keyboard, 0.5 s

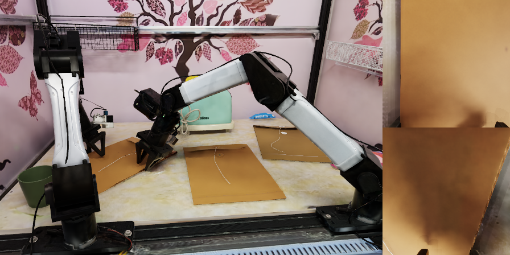R -143 378 720, -45 89 9, 75 43 -51, 33. L -326 378 805, 27 96 7, 81 -19 -55, 72. Camera 399, 0 34 94, 100 0 0

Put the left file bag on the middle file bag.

R> d14 r40 s6 k1 l3 L> d12 r42 s5 k1 l1
